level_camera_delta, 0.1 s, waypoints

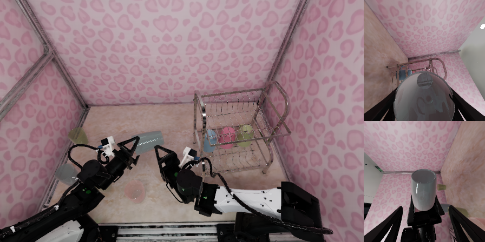R -95 608 349, -59 2 81, 2 100 -1, 85. L -182 606 397, 60 -8 80, 7 -99 -15, 78. Camera 875, -2 76 64, 100 2 0

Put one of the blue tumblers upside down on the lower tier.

R484498531499501503508 L500500500500500501459
